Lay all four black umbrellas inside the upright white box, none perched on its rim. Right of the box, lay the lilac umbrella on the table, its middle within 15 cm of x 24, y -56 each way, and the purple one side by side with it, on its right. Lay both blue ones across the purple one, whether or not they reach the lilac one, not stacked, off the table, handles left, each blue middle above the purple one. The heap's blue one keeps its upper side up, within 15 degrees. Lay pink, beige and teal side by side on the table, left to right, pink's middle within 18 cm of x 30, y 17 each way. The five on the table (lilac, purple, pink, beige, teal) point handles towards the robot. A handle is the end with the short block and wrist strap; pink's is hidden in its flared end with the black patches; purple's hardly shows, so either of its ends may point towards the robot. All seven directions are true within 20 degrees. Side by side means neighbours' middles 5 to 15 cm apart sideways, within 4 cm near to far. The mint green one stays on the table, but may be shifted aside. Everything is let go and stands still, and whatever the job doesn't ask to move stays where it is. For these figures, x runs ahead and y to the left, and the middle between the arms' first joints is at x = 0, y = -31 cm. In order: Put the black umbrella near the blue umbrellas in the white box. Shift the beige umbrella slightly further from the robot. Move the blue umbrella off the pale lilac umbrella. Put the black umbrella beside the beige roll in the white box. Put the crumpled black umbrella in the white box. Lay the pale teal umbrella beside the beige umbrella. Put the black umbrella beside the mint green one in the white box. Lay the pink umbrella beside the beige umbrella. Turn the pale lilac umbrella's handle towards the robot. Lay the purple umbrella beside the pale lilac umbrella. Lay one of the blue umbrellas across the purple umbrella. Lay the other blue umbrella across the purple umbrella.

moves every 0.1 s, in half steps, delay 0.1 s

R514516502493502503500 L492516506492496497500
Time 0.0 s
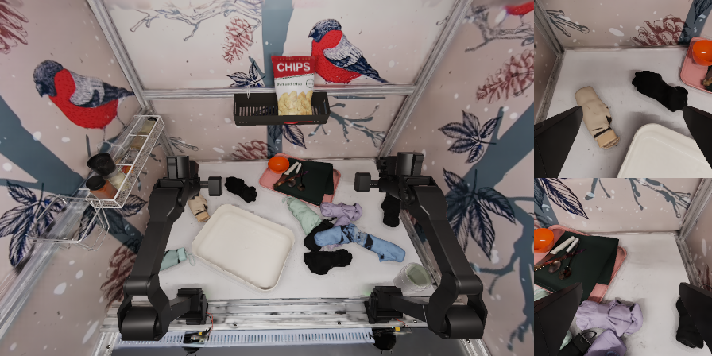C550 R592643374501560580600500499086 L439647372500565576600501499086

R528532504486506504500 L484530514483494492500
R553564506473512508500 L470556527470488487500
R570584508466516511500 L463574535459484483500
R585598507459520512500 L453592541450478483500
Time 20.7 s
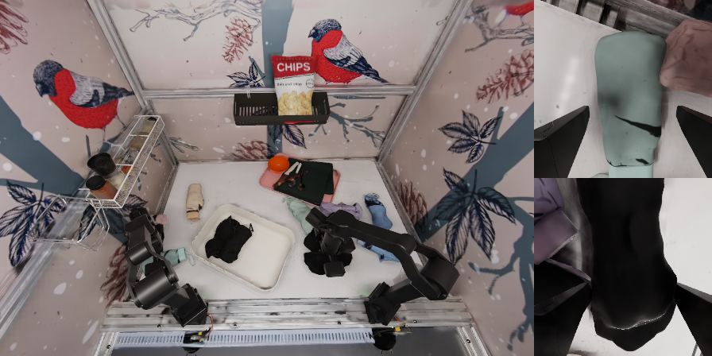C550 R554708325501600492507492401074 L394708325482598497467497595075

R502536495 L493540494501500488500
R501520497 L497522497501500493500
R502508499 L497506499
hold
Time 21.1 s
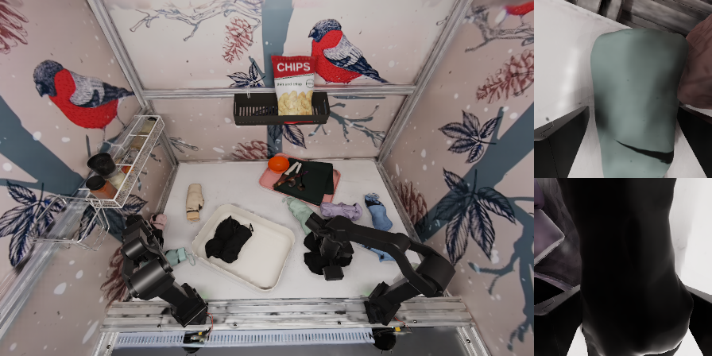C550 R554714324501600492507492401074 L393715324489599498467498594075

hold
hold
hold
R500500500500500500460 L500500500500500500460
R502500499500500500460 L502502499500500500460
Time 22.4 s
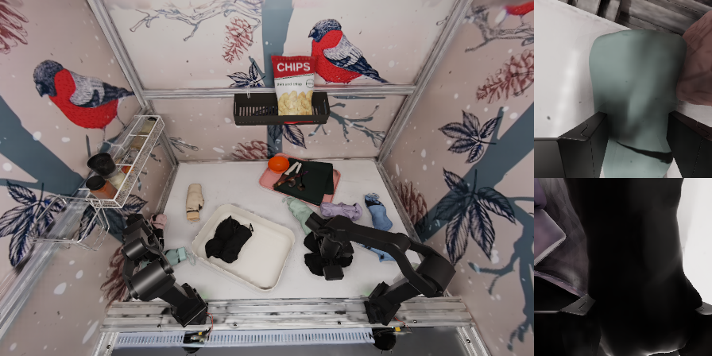C550 R554713324502600492507492401038 L393713324486599497468498595037

R501430497 L497404503494504534490
R486408498501492502490 L495406551488542532490
R472396497501484502490 L495426590480576523490
R436410499504466505490 L496458621475598512490
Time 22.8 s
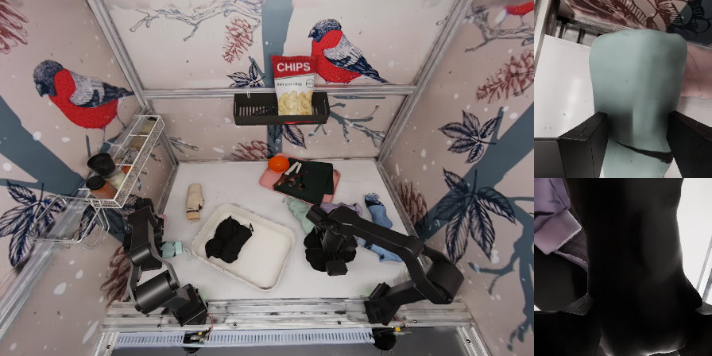C550 R552698324502600493510492401038 L393697331467594495485500599037

R410432500505452506490 L497484627476602505490
R388460501507442506490 L520496630477600497490
R385476500506440504490 L541496631479596492490
R382486502506438504490 L568496625483582486490
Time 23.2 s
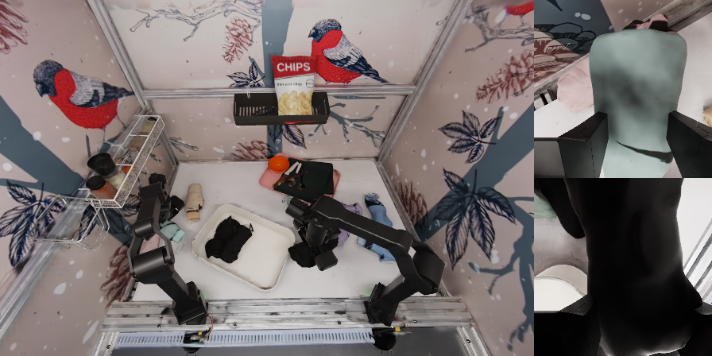C550 R534686324500600496543496410038 L395693356466594505553515584037

R380488502507438506490 L583496614485572483490
R382498502508438503490 L591496608489566481490
R383508499507438501490 L593496607493566481490
R401540499504448498490 L591498608496566482490
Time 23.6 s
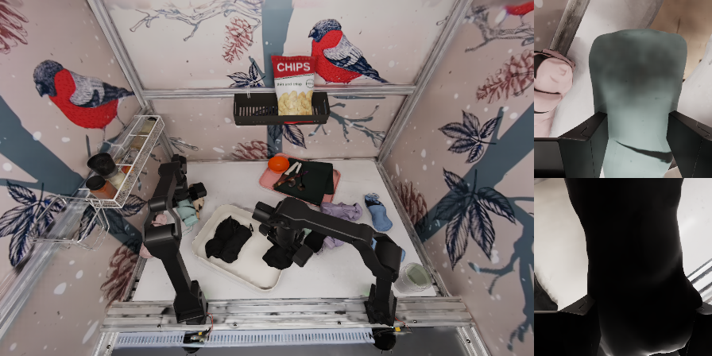C550 R510686324499600499577500436038 L412694379482598509588512545037

R417568501502456495490 L592502605499566483490
R453584502500476491490 L578534588502554486490
R478584501498490492490 L559564570503542488490
R496570500497498493490 L528576538502522495490
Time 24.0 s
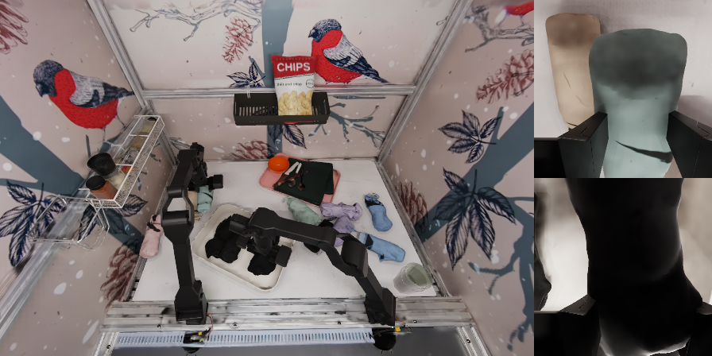C550 R496700324504600499591496458038 L429698398498599512600501506037

R498556501497498495490 L511570515499508498490
R498538501 L502552504
R498530501499500498490 L499536503
R498516501 L500518500
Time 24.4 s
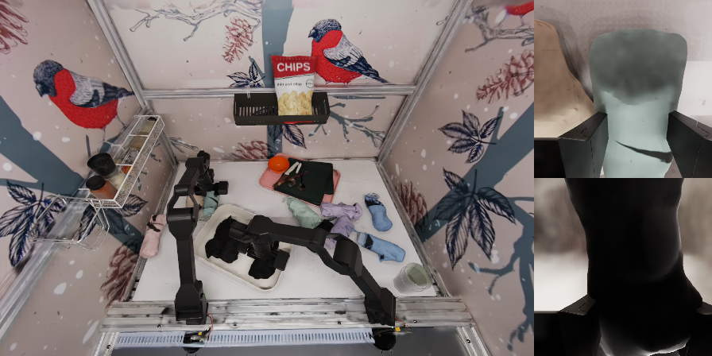C550 R496710325507600498591493458038 L431712401501599511600499499037

R498504501
hold
L499496503
L499496503
hold
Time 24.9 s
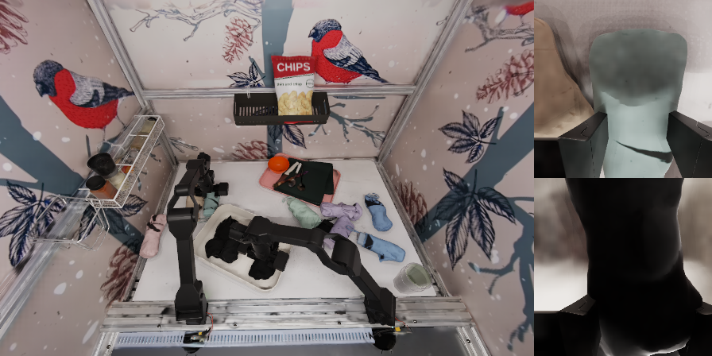C550 R496712325508600498591492458038 L431713401501599512600499499037

hold
hold
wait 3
R500500500500500500536 L500500500502500499532
R499500498500500500536 L502502499500500500532
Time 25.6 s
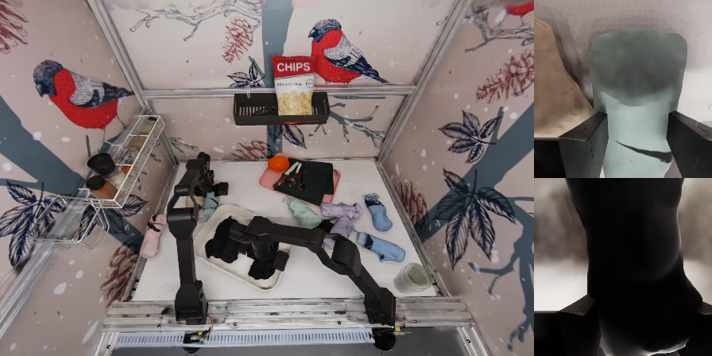C550 R496712325508600498591492458040 L431713401501599512600499499038

R500500500500500500531 L502500499500500500527
R502500499500500500509 L500500500500500500506
hold
hold
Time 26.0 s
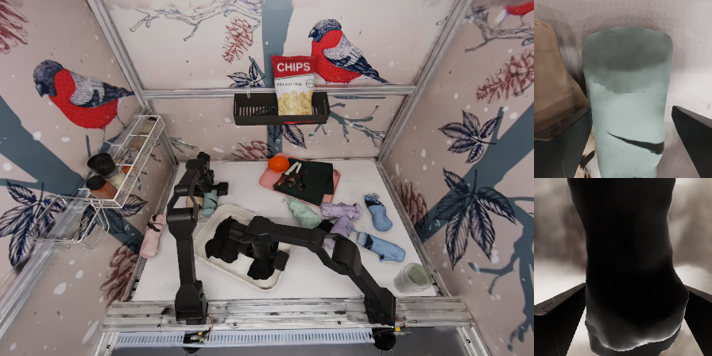C550 R496711325507600498591493458073 L431713402501599512600499499067

hold
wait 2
R498486501 L500474496
R498470501501500502500 L498450492
R497440503503500505500 L478426466501518513500
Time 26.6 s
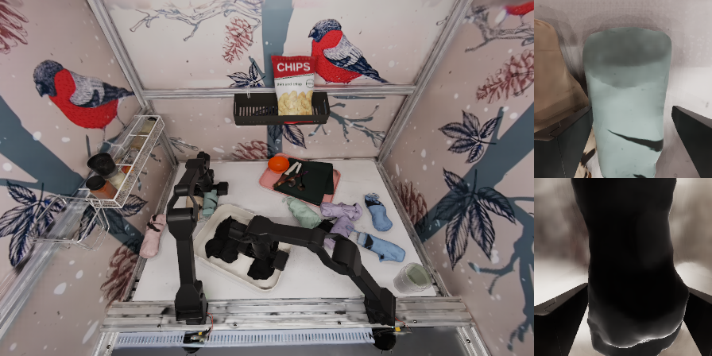C550 R495710325507600498591493458072 L431710401501599512600499499067

R499420503503500507500 L455416435501538526500
R524410513504506509500 L424444407497560541500
R551416525504510509500 L409470394494572549500
R580448536503514505500 L401492385486578555500
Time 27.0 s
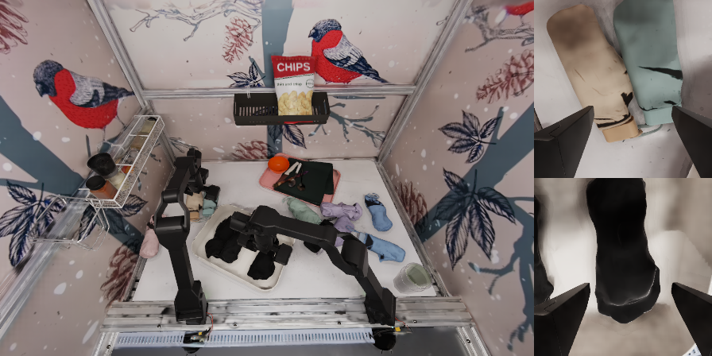C550 R498695326502600500590498456072 L420697387486598514594517470067

R596476542503518501500 L401494385482578557500
R605500542502520499500 L401496385475576556500
R603506543501518502500 L402494387470574555500
R605512542500518500500 L400492388468572554500
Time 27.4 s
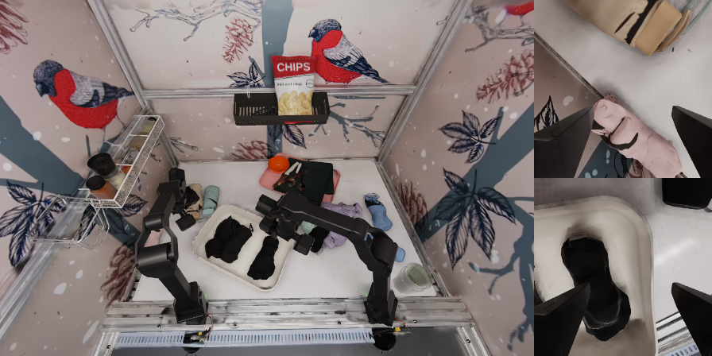C550 R517690334500600501583500445072 L401695365459590517552538424067

R605512542500518500500 L402494387467570553500
R595510538500516500500 L402502393462564551500
R584510534502514499500 L404508397455556551500
R564508524502510499500 L431526437465534529500
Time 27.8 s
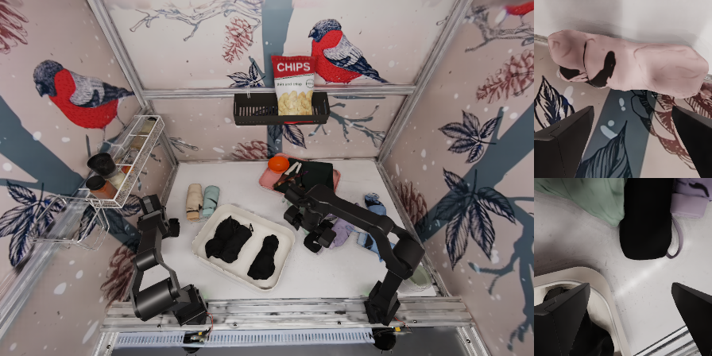C550 R538692343501600501576500435072 L381695342439576521498525403067

R546504518500508500500 L456540472477516506500
R522502510 L483528497492504497500
R505500502 L493510499
hold
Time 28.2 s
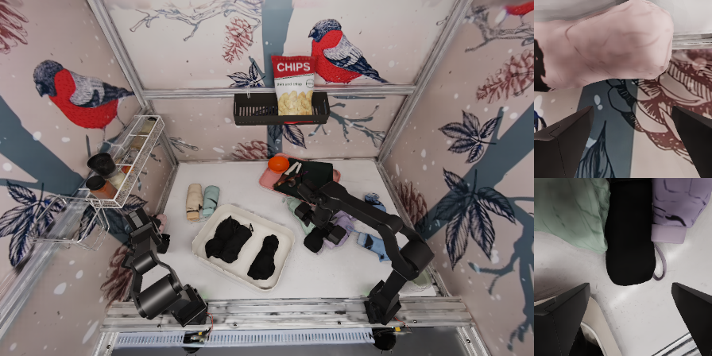C550 R545692346501600501573500432072 L373700336436574519484511402067

hold
hold
hold
R501514502 L496504500499498498460
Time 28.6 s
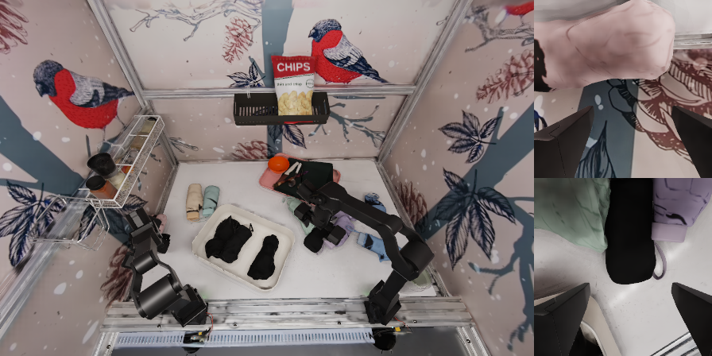C550 R545692345501600501574500432072 L373700336436574519484511402067

R500528500 L489506501499496498460
R500550500 L483512501500494496460
R501566502 L481518502499492494475
R502568499 L479522503501494493500
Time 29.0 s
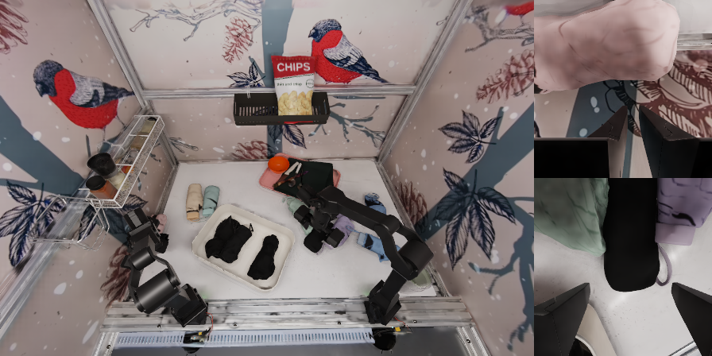C550 R545699345501600502573501432072 L370702336437576516488511401008

R502558499 L480526505502496490500
R500544500500502500500 L485526505502498490505
R500534500 L488522503503500492500
R500528500 L491518504504502494500
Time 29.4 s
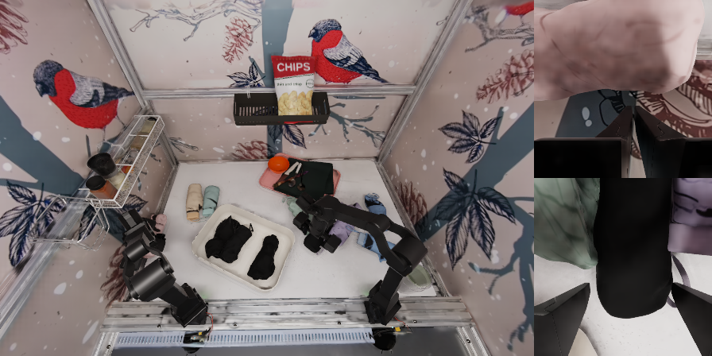C550 R545710345501600502573501432072 L367707337441580515492513401003

R502528499 L493516503503502492500
R502518499 L495516504501502493500
R502506499 L493514503502502495500
L495514503502502495500
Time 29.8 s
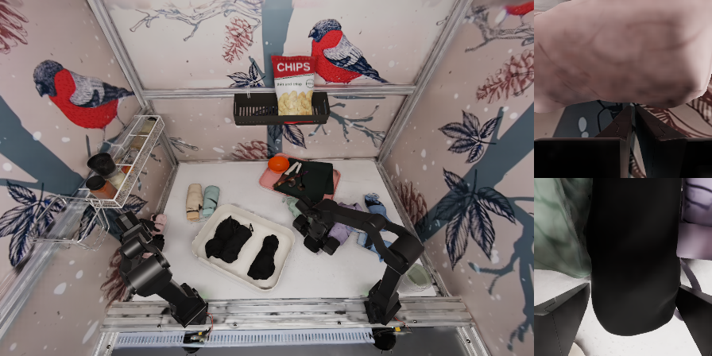C550 R545714345501600502573501432072 L366711338445582517491515402003

L495514504502502495500
L497508503
hold
hold
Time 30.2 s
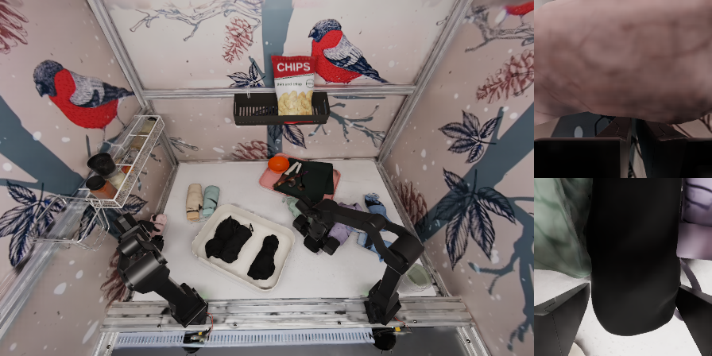C550 R546714345501600502573501432072 L365713338448583518491516402003

hold
R500500500500500500460
R499500498500500500460
R500500500500500500460
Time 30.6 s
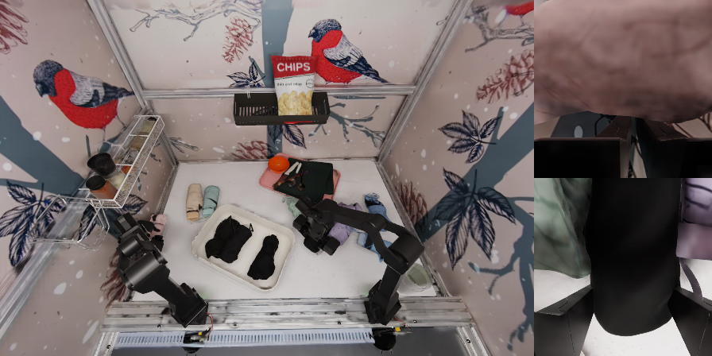C550 R546714345501600502573501432050 L365713338448583519491516402003

R500502500500500500469
R498500501500500500472
R500500500500500500472
R498500501500500500472
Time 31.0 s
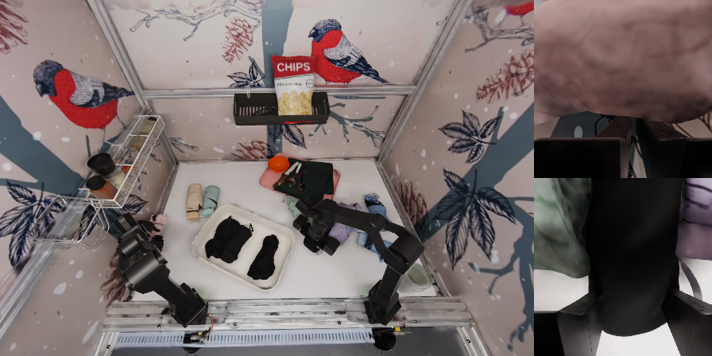C550 R546714345501600501573500432039 L365713338448583518491516402003

R500482500 L514500502497500495500
R500462500 L526502504497500488500
R500422500 L536502507496500486500
R501394497 L538502507494498487500
R468380488503496505490 L541502508493500485500
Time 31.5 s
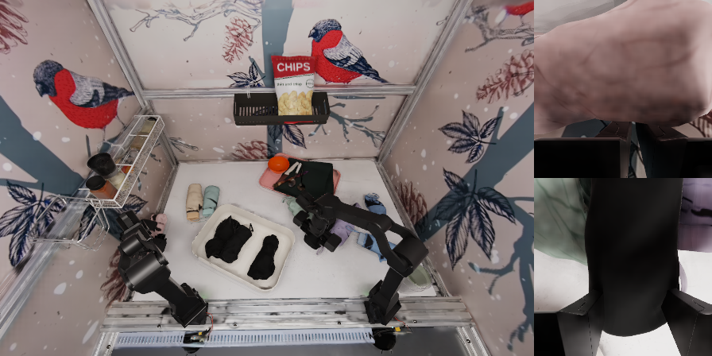C550 R545704345500600501573501432038 L370713339454587516492514401003

R437384478503492507490 L540504506493500485500
R395418469505486511490 L540502506495500485500
R372454462505484511490 L542504505495500485500
R359484457506482513490 L540502506495500485500
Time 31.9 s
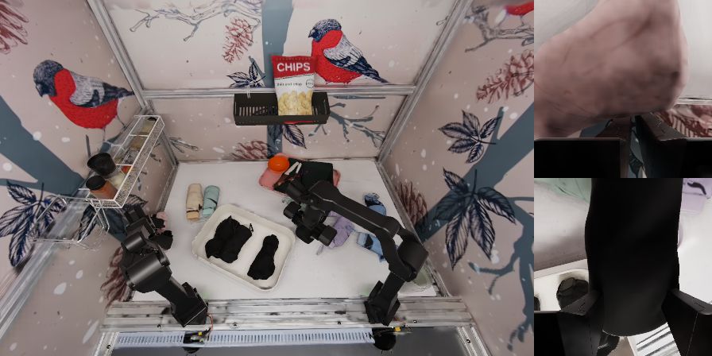C550 R530685341496600504577506437038 L378713340463592512493510401003

R357492458506482513490 L540504506493500485500
R357496458506482513490 L540504506493498485500
R358494460506482513490 L542502505493500485500
R363512460506482508490 L542502505493500485500
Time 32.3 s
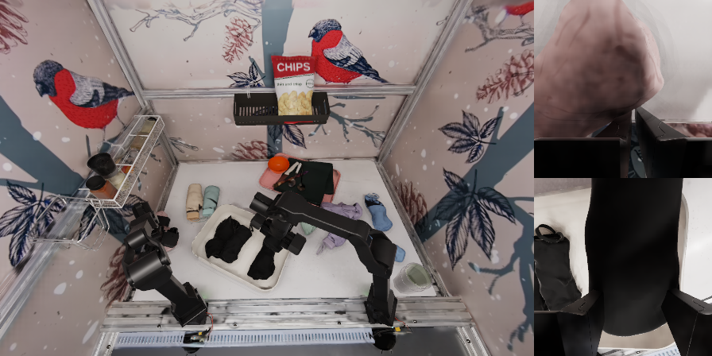C550 R502684332487599506584515448038 L386714341472596508495506400003

R365530461504482505490 L540502506496500486500
R401570471499488494490 L533490505496500491500
R434600482495492485490 L529478502497498493500
R471602494495498480490 L522450501498500501500
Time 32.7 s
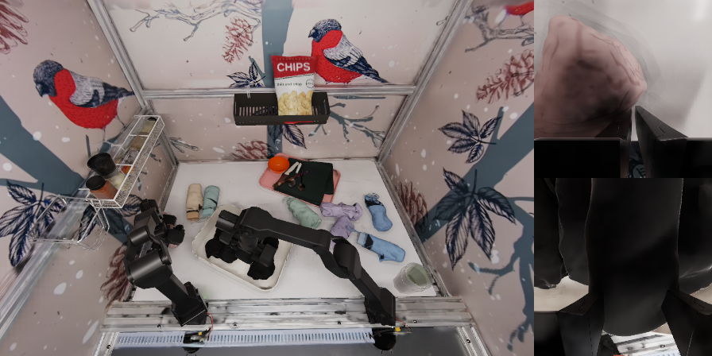C550 R478694325486599506589515457038 L394713342480598504495503400003

R490586498496500482490 L517430499500500504500
R498556501497500488490 L510436498501500506500
R498540501497500493490 L510452498500500504500
R500518500 L504474498
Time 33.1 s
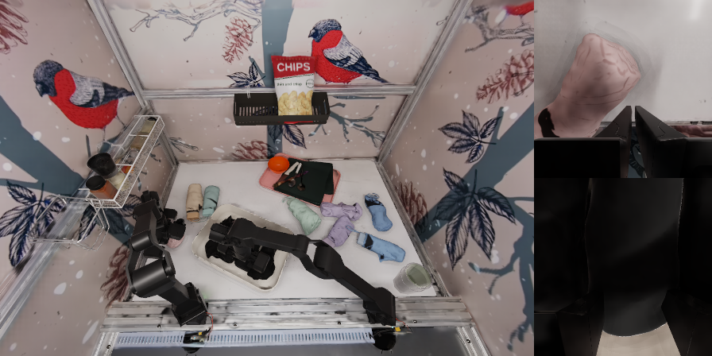C550 R476710325498600502590503457038 L397702342478598504495503400003

R501504502 L502490499
hold
hold
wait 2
R498498501500500500521 L500500500499500503540
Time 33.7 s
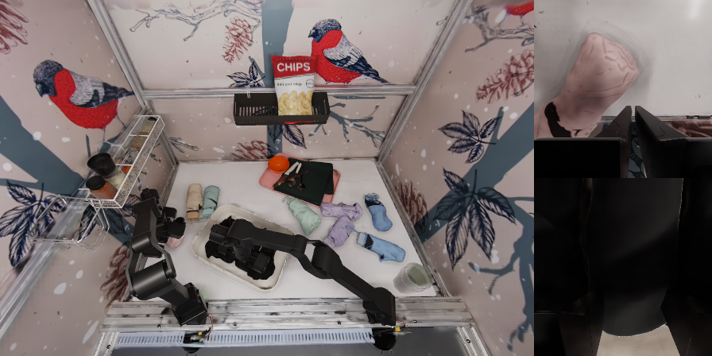C550 R477712325499600502590502457038 L397699342477597504495503400003

R498498501500500500521 L500500500499500503540
R500500500500500500519 L500500500500500500540
R502504499 L498500501500498500536
L498500501500500500522
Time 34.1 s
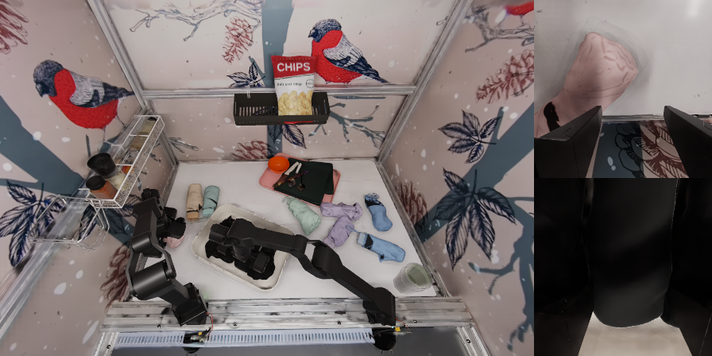C550 R476712325498600502590502457059 L397699341476597503495502400061

L498500501500500500505
hold
hold
hold
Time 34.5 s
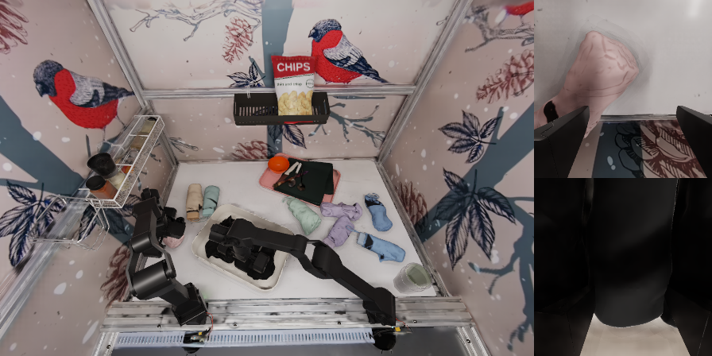C550 R476711325498600502590502457058 L397699342476597503495502400075

hold
R502476499502500504500 L498496510497512503500
R500450500504500509500 L498490519494522505500
R525414506505502515500 L493482536487542510500
R549394515507504519500 L490478546481554515500
R593422530503508512500 L488476552478562515500
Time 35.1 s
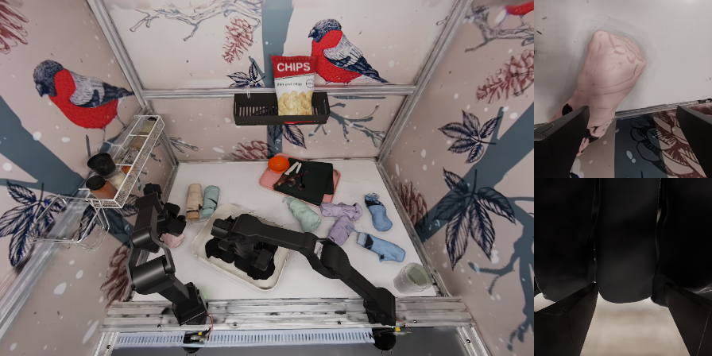C550 R479699325491600505589510456058 L396697347473596503476496403075

R624458540500512504500 L488476550477560513500
R644494544498514496500 L489480538483546510500
R644502544497514495500 L493486528485534507500
R643508542497512493500 L498494514492516502500
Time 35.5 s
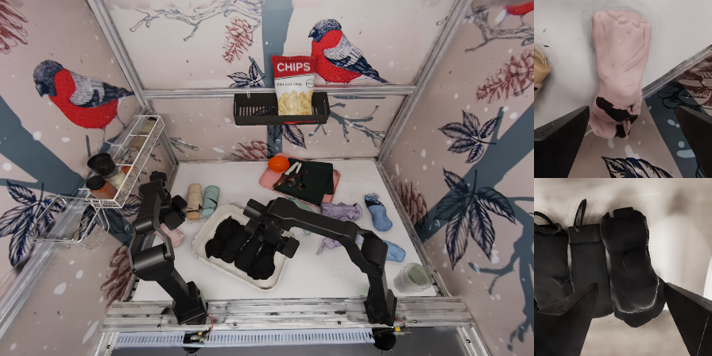C550 R504691334489599506585512449058 L394693356466594502442481421075

R644508544497512493500 L498496505496506502500
R645506543497514493500
R644506544497514493500
R644506544497514495500
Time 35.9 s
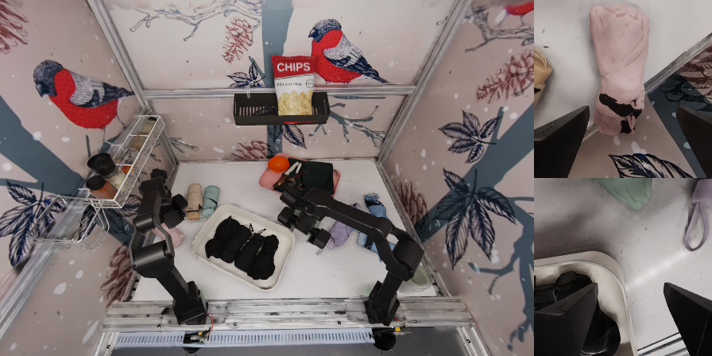C550 R533691342494600504580507441058 L394692357465594501439478424075

R646506545497512495500
R643504542497512493500
R636504541498512492500
R605502531499510494500
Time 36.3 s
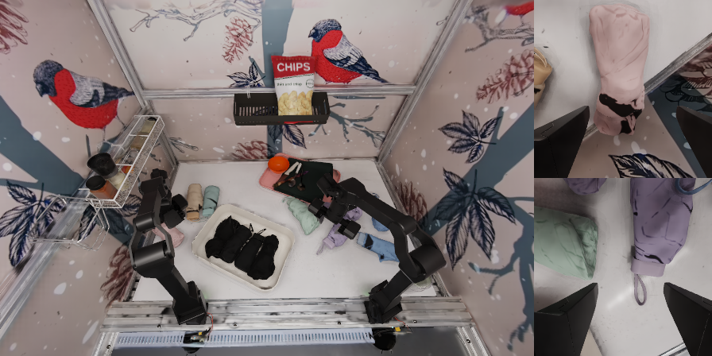C550 R562692351498600502575503434058 L394692357465594501439478424075

R576502522500508496500
R534500511
R510502502
hold
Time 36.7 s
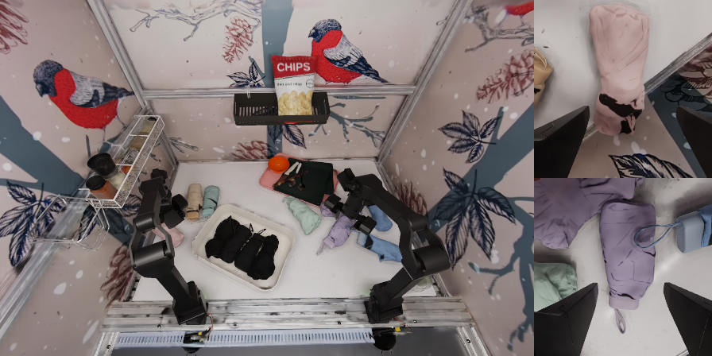C550 R574692355501600502572501431058 L394692357465594501439478424075

hold
hold
hold
R501522502498500501518 L491520504503500501500
R499540503500498500518 L483540510506500504500
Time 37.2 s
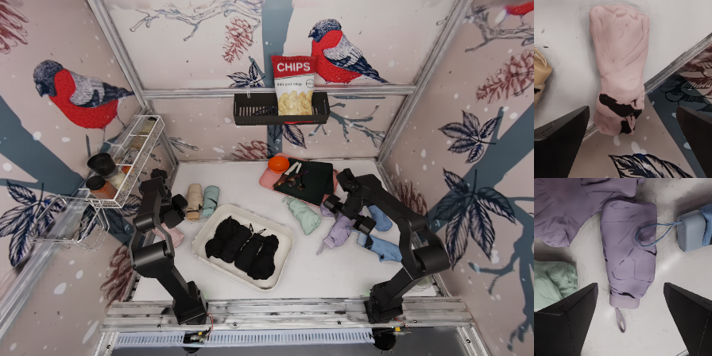C550 R574693355501600502572501431063 L394693357465594501439478424075

R499566503500500500508 L473564513509500496500
R499580503 L470578516509502487500
R499570503 L475572512505502487500
R499552503 L484556509502502490500
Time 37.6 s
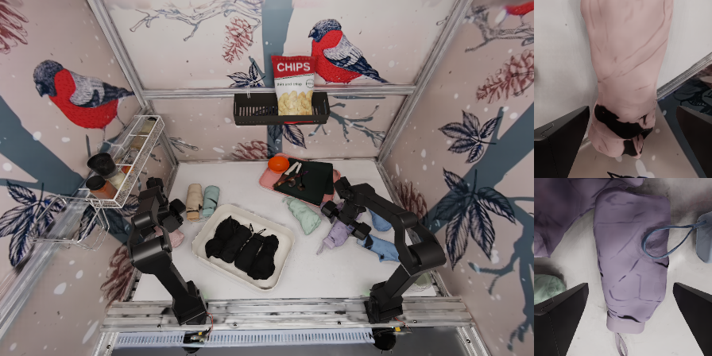C550 R574706355501600502572501431075 L389706359469595506438485423075

R499540503 L491542504501502488500
R500536500 L493538503501502484500
R498520501 L496522502499500489500
R499506498 L499506503
